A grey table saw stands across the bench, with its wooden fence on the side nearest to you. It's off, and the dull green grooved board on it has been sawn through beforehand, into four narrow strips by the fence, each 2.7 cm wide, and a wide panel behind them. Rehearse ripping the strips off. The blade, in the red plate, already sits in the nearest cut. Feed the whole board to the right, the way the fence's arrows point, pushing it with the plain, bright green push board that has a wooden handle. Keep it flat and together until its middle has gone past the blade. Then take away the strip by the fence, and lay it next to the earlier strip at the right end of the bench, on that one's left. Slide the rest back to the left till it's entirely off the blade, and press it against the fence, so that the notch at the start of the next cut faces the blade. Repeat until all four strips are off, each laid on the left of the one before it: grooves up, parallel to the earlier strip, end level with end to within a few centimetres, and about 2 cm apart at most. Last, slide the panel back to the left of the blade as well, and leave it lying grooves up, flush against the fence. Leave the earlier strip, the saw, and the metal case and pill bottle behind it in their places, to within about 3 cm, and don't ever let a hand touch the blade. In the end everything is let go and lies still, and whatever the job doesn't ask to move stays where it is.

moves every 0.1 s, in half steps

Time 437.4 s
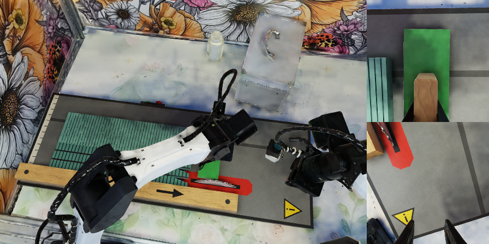C564 R564696303476596513547499588037 L517707330504593536598503483020

L463378511509500492490
L441394511510500490490
L424418516512500490490
L416440519514502489490
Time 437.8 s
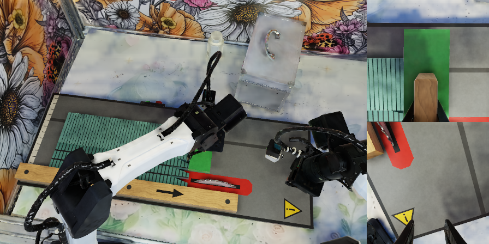C564 R564696303476596513547499588037 L509697332506593536599500484020

L418460519513502492490
L424464520515504491490
L429460523516504489490
L429456525518506489490
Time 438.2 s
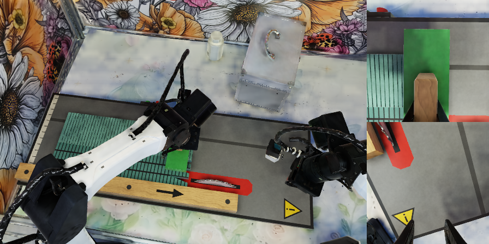C564 R564696303476596513547499588037 L493698333504594534599501485020

L430454527520506488490
L430458527521506490490
L429462525519506491490
L429462525519506493490
